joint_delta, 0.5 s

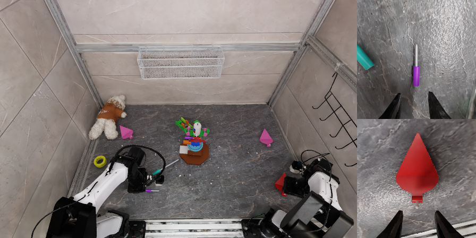R joints -46 68 37 -52 -3 -28, 142 -442 61, 14 -6 -99, -31 -95 1, 44. L joints -16 70 39 -56 10 75, 170 227 60, 0 -19 -98, -100 2 0, 36. Camera -122 67 897, 64 -1 -77, -1 -100 0

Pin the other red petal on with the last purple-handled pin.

R499498499491500499501 L500500500500501500501
